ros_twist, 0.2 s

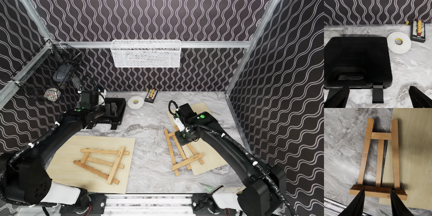R 260 -167 160, 23 11 -97, 43 -90 0, 39. L 438 246 192, 74 -4 -67, -4 -100 2, 91. Camera -56 -62 800, 63 0 -78, 0 -100 0

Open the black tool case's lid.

right_twist: {linear: {x: 0.000, y: 0.000, z: 0.000}, angular: {x: 0.00, y: 0.00, z: 0.00}}
right_gripper: {position: 0.040}
left_twist: {linear: {x: -0.063, y: 0.097, z: -0.062}, angular: {x: 0.00, y: -0.81, z: -0.03}}
left_gripper: {position: 0.050}
